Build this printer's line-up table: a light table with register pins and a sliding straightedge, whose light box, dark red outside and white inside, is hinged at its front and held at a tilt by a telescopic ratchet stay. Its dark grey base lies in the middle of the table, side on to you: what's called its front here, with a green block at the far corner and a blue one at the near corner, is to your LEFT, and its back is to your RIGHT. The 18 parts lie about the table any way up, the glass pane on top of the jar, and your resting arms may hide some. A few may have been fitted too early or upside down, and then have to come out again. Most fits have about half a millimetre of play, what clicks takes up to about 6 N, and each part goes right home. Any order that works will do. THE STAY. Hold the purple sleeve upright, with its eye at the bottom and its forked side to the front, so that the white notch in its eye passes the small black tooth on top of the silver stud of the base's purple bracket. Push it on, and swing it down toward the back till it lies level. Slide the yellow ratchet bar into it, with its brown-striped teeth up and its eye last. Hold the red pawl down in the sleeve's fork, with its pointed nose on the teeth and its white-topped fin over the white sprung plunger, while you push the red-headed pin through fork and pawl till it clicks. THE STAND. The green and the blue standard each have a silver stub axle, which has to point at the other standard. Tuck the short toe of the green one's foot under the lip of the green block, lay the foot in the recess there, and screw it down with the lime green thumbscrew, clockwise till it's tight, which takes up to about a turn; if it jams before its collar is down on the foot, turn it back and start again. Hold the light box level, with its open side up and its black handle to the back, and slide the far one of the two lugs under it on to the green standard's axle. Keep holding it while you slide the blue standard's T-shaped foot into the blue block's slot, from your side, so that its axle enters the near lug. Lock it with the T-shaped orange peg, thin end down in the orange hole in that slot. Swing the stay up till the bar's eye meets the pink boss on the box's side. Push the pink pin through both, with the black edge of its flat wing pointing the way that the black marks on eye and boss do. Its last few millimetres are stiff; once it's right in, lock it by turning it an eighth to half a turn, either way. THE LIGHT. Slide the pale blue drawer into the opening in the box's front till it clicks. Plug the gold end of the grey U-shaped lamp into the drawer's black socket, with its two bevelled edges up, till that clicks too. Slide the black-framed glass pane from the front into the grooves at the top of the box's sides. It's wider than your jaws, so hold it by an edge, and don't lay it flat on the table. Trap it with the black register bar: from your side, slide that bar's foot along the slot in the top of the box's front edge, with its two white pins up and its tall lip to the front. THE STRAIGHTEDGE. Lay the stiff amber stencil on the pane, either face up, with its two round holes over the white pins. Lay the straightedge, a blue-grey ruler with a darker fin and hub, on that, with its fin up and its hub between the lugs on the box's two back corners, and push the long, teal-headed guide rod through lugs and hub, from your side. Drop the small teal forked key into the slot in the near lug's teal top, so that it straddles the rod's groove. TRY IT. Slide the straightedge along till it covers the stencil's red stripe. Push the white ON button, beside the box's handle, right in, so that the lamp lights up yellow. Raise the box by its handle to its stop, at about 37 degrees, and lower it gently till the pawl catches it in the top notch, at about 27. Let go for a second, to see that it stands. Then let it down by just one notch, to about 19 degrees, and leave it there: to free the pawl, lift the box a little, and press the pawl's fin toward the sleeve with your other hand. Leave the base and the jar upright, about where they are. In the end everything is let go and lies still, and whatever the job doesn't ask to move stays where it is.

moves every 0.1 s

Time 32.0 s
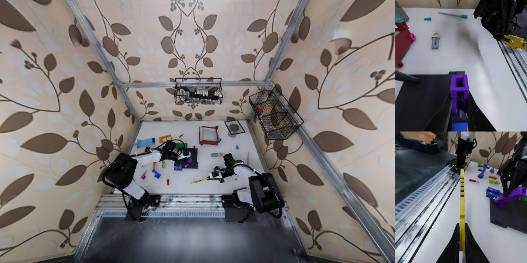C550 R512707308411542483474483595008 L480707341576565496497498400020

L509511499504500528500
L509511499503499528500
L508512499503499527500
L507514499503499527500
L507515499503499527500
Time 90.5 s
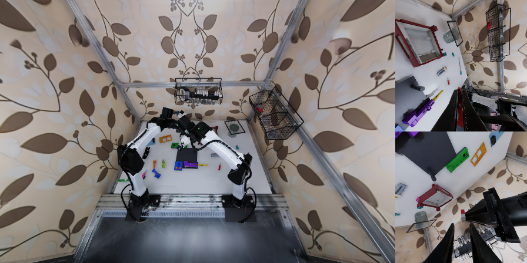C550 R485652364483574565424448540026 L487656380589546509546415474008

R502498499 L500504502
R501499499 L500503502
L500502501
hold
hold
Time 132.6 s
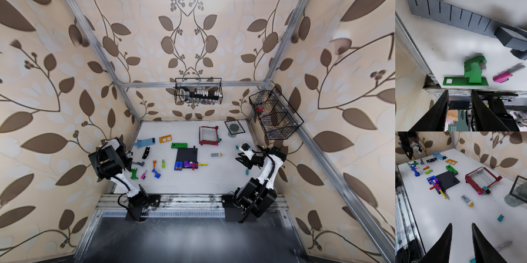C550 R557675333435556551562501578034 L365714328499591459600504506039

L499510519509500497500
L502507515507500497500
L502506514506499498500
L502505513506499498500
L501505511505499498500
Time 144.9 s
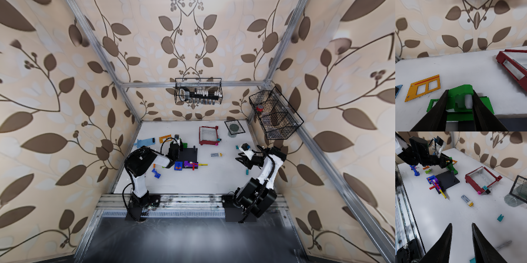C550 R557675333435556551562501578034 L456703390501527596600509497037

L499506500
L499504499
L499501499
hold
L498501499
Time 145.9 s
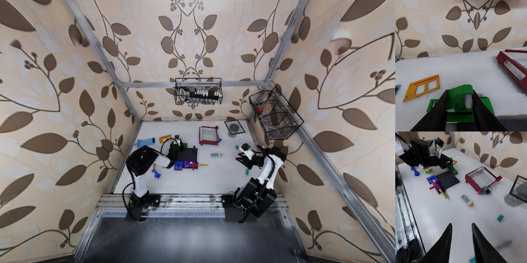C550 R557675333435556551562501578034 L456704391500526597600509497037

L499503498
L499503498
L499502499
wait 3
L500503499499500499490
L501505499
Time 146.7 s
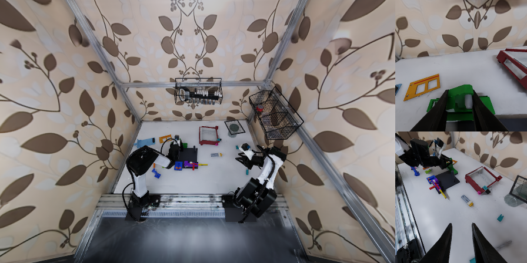C550 R557675333435556551562501578034 L455704390500527596600509498037

L502506499
L502506499
L502505499
L502505500
L502504500
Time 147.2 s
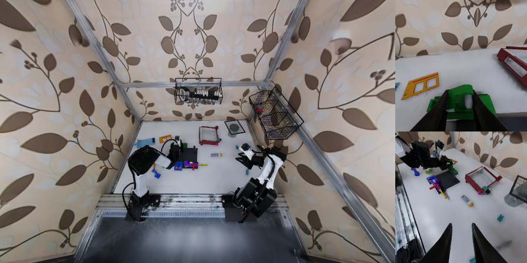C550 R557675333435556551562501578034 L456706390500527596600509497037

L501503500
hold
hold
hold
hold
hold
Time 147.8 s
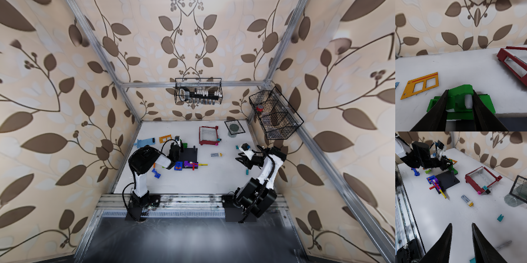C550 R557675333435556551562501578034 L456706390500527596600508498037

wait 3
L506499499500503499490
L511497499500505497490
L509497499500504498490
L506497499500502499490
L503499500500500500490
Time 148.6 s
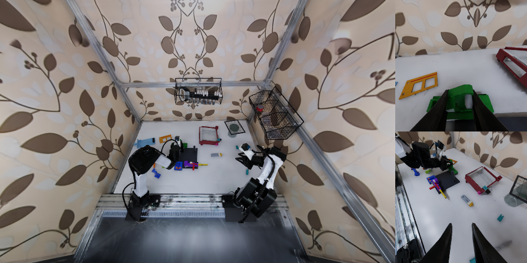C550 R557675333435556551562501578034 L456706390501527596600507497037

L501500500499499501490
L505499500500501500490
L509499499500502499490
L512498499500503498490
L515496499500504498490
L512497499500503499490
L508498500499502500490
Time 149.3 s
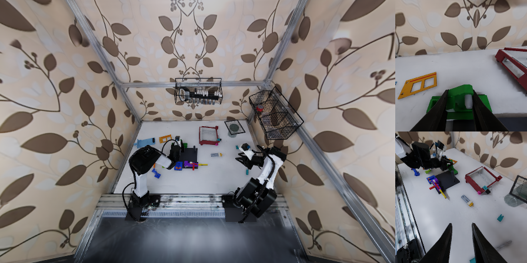C550 R557675333435556551562501578034 L457706390501526596600507498037

L506499500499501501490
L504501500499500501490
L507500500
L510500500499503500490
L512498499499504499490
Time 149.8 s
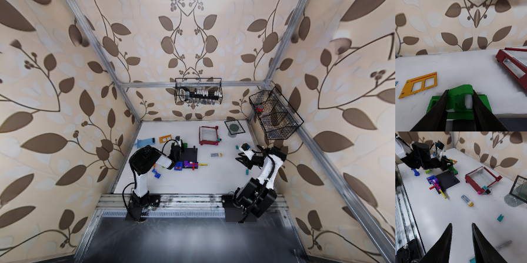C550 R557675333435556551562501578034 L457706390500526596600507499037

L514497499499505498490
L514497499500505498490
L513497499500505498490
L513497499500505498490
L514497499499505498490
L514497499499505498490
L514497499500505498490
L513497500500505498490
L513497500500505498490
L513497500500505498490
L512496500500506497490
L509497500499504498490
L505498500499502499490
L501499500499500500490
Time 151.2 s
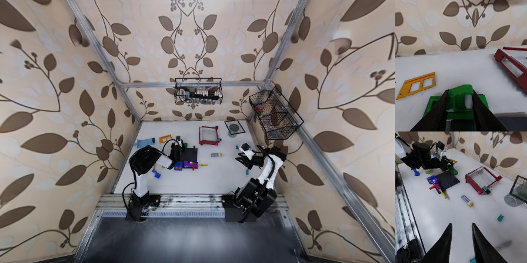C550 R557675333435556551562501578034 L458707390501527596600507497037

L495501500499498502490
L500500500500500501490
L504499500500501500490
L508497499500503498490
L511495499501504497490
L507496499500503498490
L503497500500501500490
L499499500500500501490
L495501500499498502490
L496501500
L499500500500500501490
L502499500500501500490
L504499500
L506498499500503498490
L509496499501504498490
L511495499501505497490
L511496499501505497490
L511496499501505497490
L511496499501504497490
L511496499501504497490
L511496499501505497490
L511496499501504497490
L511496499501504497490
L511495499501504497490
L510496499501504496490
L508497499500504496490
L507498499500504495490
L506499499500504495490
L505499499500503494490
L504500499500503494490
L503501499500503493490
L502501499500503493490
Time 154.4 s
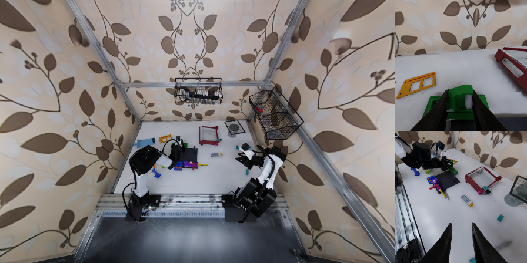C550 R557675333435556551562501578034 L458707390500527596600506498037

L501502499499503493490
L500503499499503492490
L499503499499502492490
L498504499499502492490
L499504499499502493490
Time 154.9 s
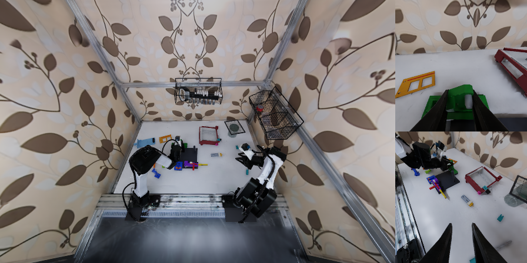C550 R557675333435556551562501578034 L458707390501528596600504498037

L499503499499502493490
L499503499499502494490
L499503499499502494490
L499503499499502494490
L500503498499502495490
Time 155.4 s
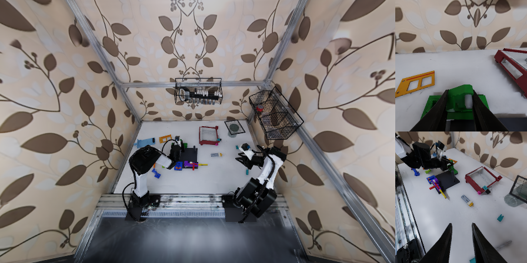C550 R557675333435556551562501578034 L458707390502528596600503498037

L500503498499502495490
L500503498499502495490
L499503499499501496490
L497504499499501496490
L496504499499501496490
L495505499499500496490
L494505499499500496490
L493505499499500497490
L494505499499500497490
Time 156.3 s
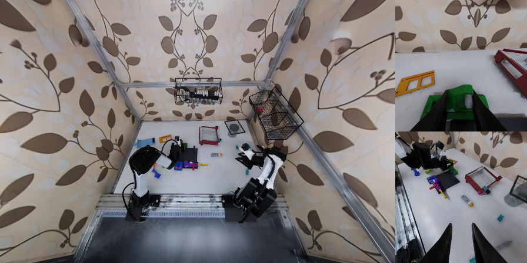C550 R557675333435556551562501578034 L457707390502528596600501498037

L494505499
L494505499
L494505499
L495504499
L495504499
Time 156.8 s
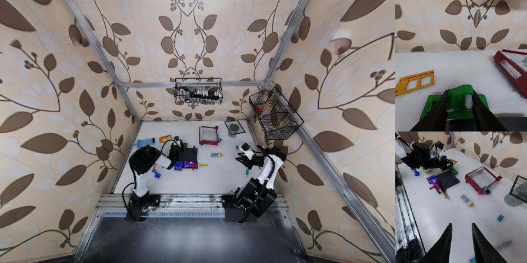C550 R557675333435556551562501578034 L457707390503528596600500497037

L495504499
L495504499
L496504499
L496504499
L497502500500499500527
L498499500501500501527
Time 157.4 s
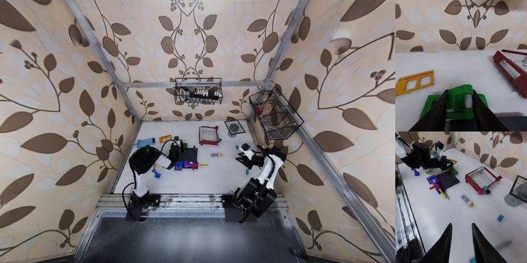C550 R557675333435556551562501578034 L458708390505528596600498495050

L499499500501500501524
L495495503502497503500
L491490492502495504500
L488488479502494505500
L478485464496496511500
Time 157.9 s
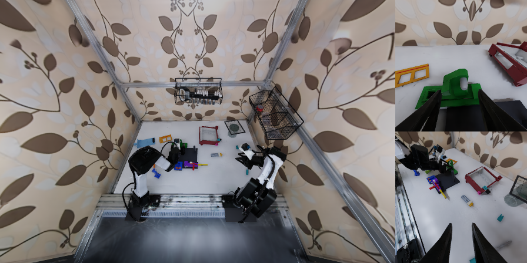C550 R557675333435556551562501578034 L459711384510533594599497490063

L470477459492497516500
L461476459488497519500
L457487459483498523500
L455504455476500526500
L454514451472502527500
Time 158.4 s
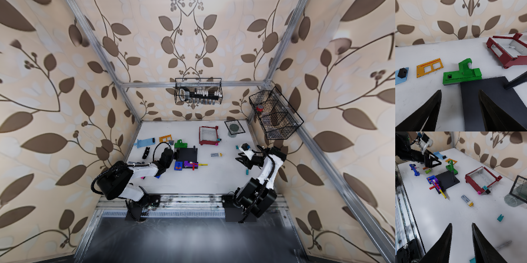C550 R557675333435556551562501578034 L450700368511546588599505485063

L451517446469504526500
L447516444468504525500
L444512439466505522500
L444506436464507520500
L442503429462509515500
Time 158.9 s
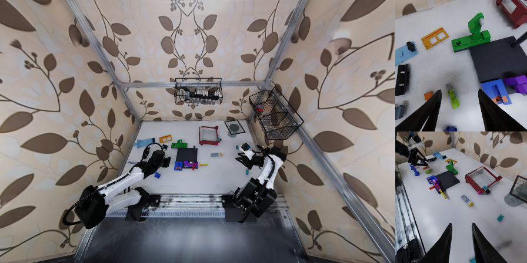C550 R557675333435556551562501578034 L434703348508577564596511475063

L441502421459510512500
L446503421461511508500
L455502425464512505500
L472502444475512504500
L485499463485512505500
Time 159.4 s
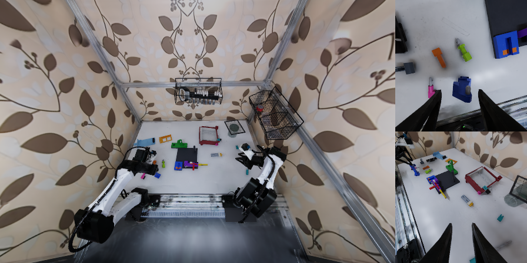C550 R557675333435556551562501578034 L418704327510595528596498471063

L493496478493512505500
L492493489498508506500
L491491494501506507500
L490491497502505507500
L490492498502504507500
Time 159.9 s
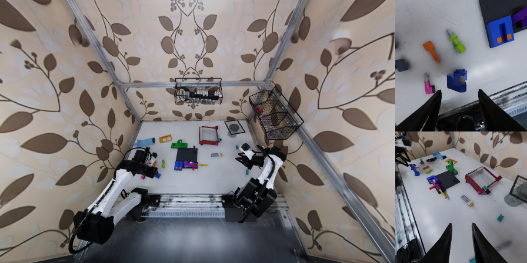C550 R557675333435556551562501578034 L418703323512596523593497464063

L491496498501502506500
L493500499500501504500
L496500500
hold
hold
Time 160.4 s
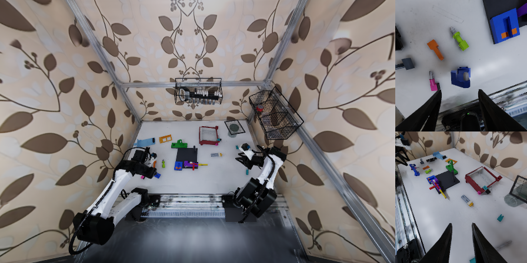C550 R557675333435556551562501578034 L416703322508597523592501462063

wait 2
L501508503500499500500
L501514504500498501500
L501515504
L501518504
L502517504
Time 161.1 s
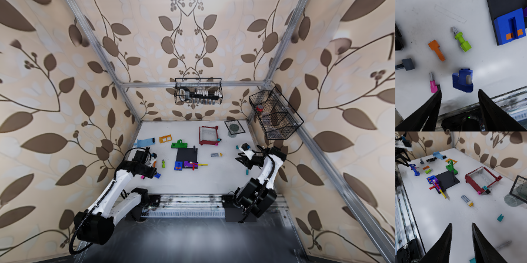C550 R557675333435556551562501578034 L416705323507597524593503463063

L503518504
L503514503
L503513503
L503513503
L503515503
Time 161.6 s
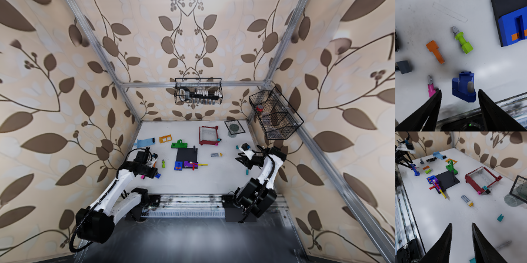C550 R557675333435556551562501578034 L416709325507597525593503463063

L503515503
L503513502
L503510501
L503508500
L503506499
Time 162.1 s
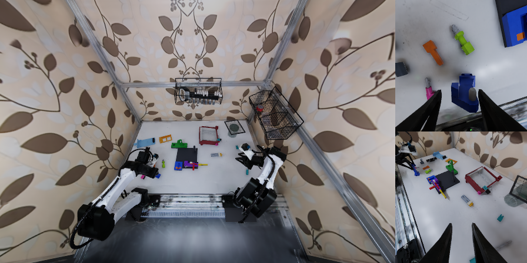C550 R557675333435556551562501578034 L416711325507597524593503463063

L503506499
L502507498
L502506498
L501504499
hold
